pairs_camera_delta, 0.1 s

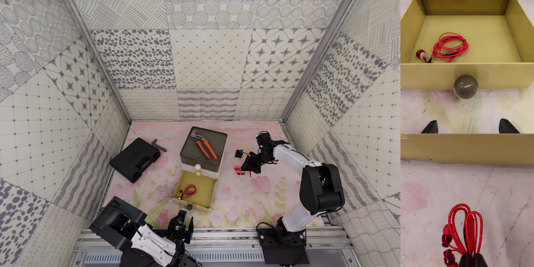R 233 188 863, -51 52 69, 22 -69 69, 8. L -66 390 744, 25 -34 91, 96 22 -19, 55. Camera 878, 0 -64 -77

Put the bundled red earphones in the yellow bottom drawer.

R: position x=-8 y=+12 z=-22 rotation rx=+0.7 ry=+1.9 rz=+1.0 grip=-8 | L: position x=+0 y=+0 z=+0 rotation rx=+0.0 ry=-0.1 rz=+0.0 grip=+1
